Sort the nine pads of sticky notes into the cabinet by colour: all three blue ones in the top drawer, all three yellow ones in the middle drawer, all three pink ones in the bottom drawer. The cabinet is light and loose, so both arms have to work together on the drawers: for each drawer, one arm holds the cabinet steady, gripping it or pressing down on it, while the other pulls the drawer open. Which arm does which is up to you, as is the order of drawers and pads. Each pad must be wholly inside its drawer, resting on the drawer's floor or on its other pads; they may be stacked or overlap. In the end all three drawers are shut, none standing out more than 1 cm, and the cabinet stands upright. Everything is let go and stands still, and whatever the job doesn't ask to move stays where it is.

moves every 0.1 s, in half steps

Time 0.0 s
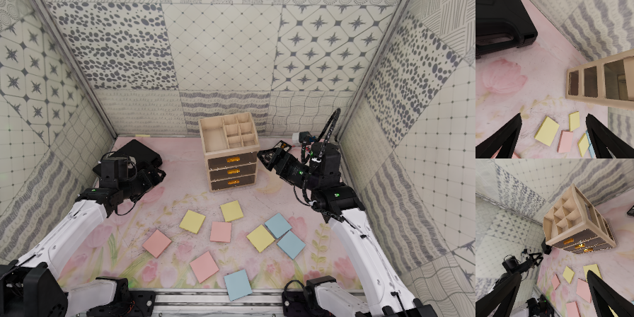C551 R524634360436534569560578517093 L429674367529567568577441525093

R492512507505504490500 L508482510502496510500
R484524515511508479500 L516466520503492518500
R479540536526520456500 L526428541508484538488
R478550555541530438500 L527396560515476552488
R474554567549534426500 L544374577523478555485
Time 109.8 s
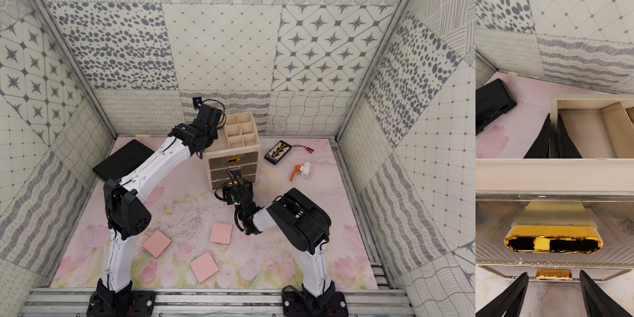C551 R499701384480535591598499522073 L469650412482552584598501520010

R503506497
R504504499
hold
hold
hold
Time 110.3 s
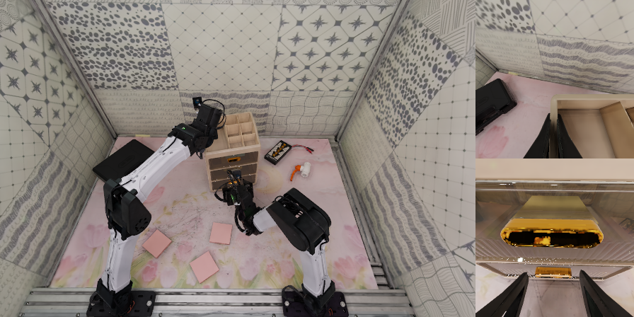C551 R500702384480536591598498522073 L469650412482552584598501520010

R500500500500502500460
R500500500500502500460
R501500502500502500460
R503498503500502500460
R503500501500502500460
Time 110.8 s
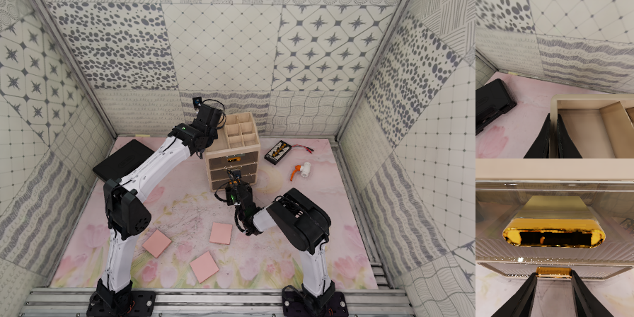C551 R499702384480536591597498522049 L469650412482552584598501520010

R503500501500502500460
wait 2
R507498480
R510498460
R526496428501506502490
R536494403501510502490
R538496392501508502490
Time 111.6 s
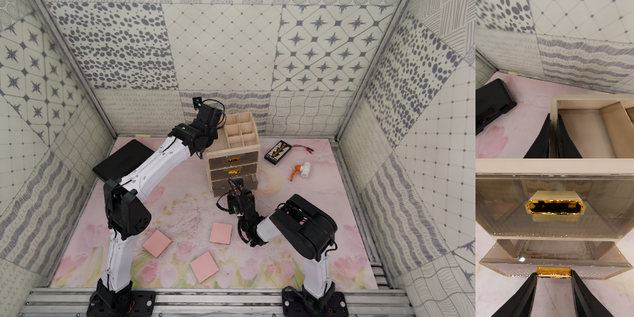C551 R501702375480535591597498522049 L469650412482552584598501520010

R536498390500506500490
R530498410
R526498428
R519498448500504500490
R514500456499502498490
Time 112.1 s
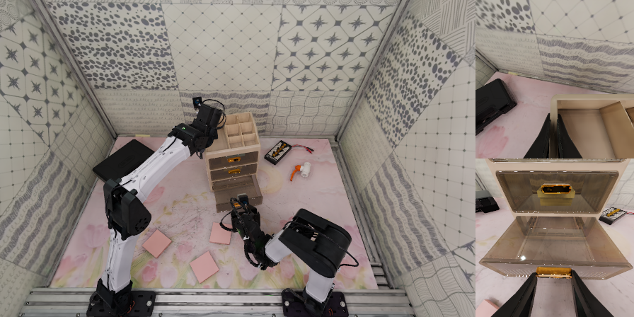C551 R505702357480535591597498522049 L469650412482552584598501520010

R511500472
R509498484
R507498491
R507498491
R507498491
R507500491
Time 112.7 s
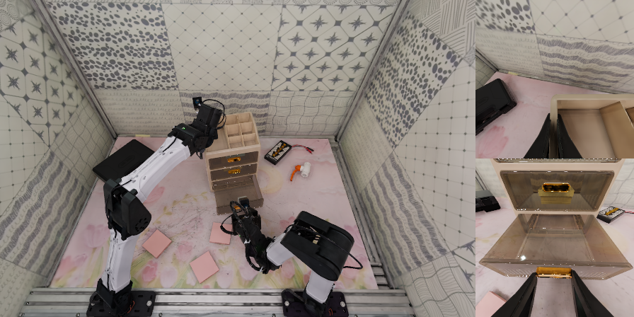C551 R506702354480535591597498522049 L469650412482552584598501520010

R506498493
R506498498
R504498500
R504498500
R505500502
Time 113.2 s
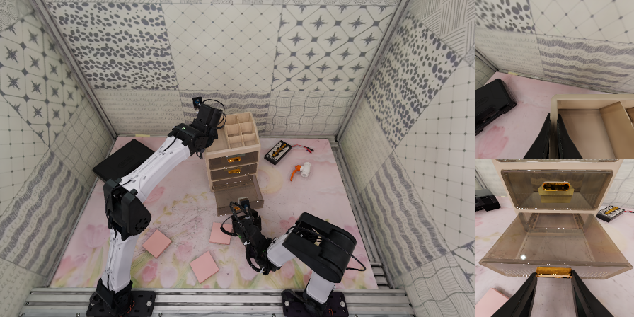C551 R506702353480536591597498522049 L469650412482552584598501520010

R503500503
R503498503
R503498501500502500540
R503498501500502500540
R503496490500500500539
R495492481500496504508
